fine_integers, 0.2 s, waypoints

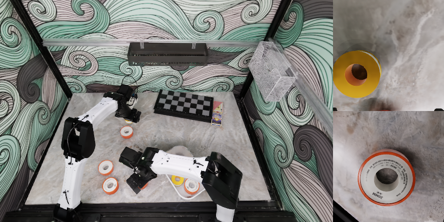R 160 32 83, 12 17 -98, 74 -67 -3, 91. L 505 130 72, 31 -13 -94, -35 -93 1, 84. Camera -131 -65 888, 64 0 -77, 0 -100 1
15962,3188,8329,-27701,-12154,-2646,9128,50476,13001,7161,29812,-5448,5089,8428

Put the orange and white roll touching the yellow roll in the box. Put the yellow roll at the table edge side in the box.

16309,4251,7281,-27539,-12538,-3014,9170,51488,14648,6637,30119,-4734,4997,8472
